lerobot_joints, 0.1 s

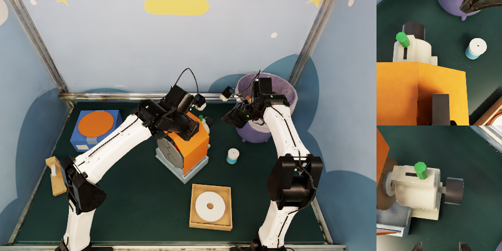R joints 0 107 104 -57 -35 -43, 453 -211 239, 42 57 -71, 79 -61 -1, 29. L joints -45 118 129 -61 0 -1, 367 -70 272, 45 -46 -77, -71 -71 1, 12. Camera -133 -43 882, 64 -2 -76, 0 -100 2
{"right_j1.pos": -0.2, "right_j2.pos": 106.8, "right_j3.pos": 104.2, "right_j4.pos": -57.1, "right_j5.pos": -35.1, "right_j6.pos": -42.9, "right_grip.pos": 31, "left_j1.pos": -44.6, "left_j2.pos": 118.1, "left_j3.pos": 128.5, "left_j4.pos": -60.6, "left_j5.pos": 0.1, "left_j6.pos": -1.5, "left_grip.pos": 13}

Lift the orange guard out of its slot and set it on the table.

{"right_j1.pos": -0.2, "right_j2.pos": 106.6, "right_j3.pos": 104.5, "right_j4.pos": -56.9, "right_j5.pos": -35.0, "right_j6.pos": -42.5, "right_grip.pos": 30, "left_j1.pos": -42.0, "left_j2.pos": 112.9, "left_j3.pos": 127.7, "left_j4.pos": -61.4, "left_j5.pos": 6.4, "left_j6.pos": -7.5, "left_grip.pos": 0}
